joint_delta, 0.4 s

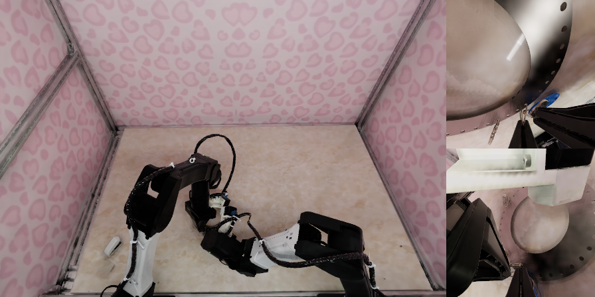R joints 71 116 54 20 30 72, 228 114 27, 68 45 -58, 1 -79 -61, 2. L joints -28 122 84 -78 10 30, 238 144 29, -47 5 -88, -73 -58 35, 2. Camera -123 56 879, 64 1 -77, -1 -100 -1

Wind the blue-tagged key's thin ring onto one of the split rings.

R500499497506497496498 L535378347660558507498
